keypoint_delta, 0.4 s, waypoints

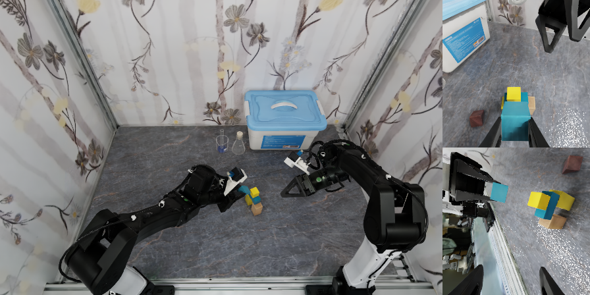R 218 730 403, -84 52 -15, 41 79 46, 58. L 65 743 418, 81 46 37, 40 3 -92, 29. Camera 905, 0 77 63, 100 0 0

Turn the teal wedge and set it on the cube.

R499501499498496498502503502 L503504504495503506499506493
